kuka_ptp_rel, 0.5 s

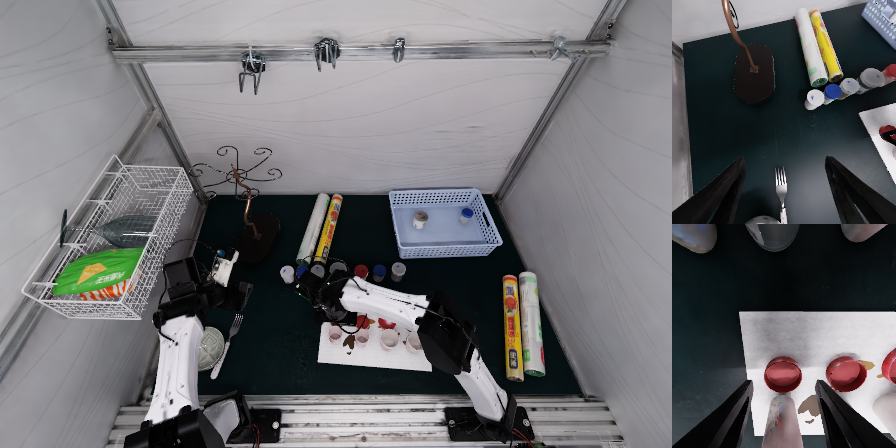R joints 58 129 106 -63 9 63, 259 62 37, 17 -3 -99, -9 -100 2, 63. L joints 19 64 48 -36 26 30, 306 333 162, 66 -23 -71, -34 -94 0, 83. Camera -83 62 905, 62 0 -78, -1 -100 -1

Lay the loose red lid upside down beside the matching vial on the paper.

R: PTP_REL {A1 -9.03, A2 -21.94, A3 -24.77, A4 9.67, A5 4.75, A6 -11.66}
R: GRIP(64.4)
L: GRIP(83.4)
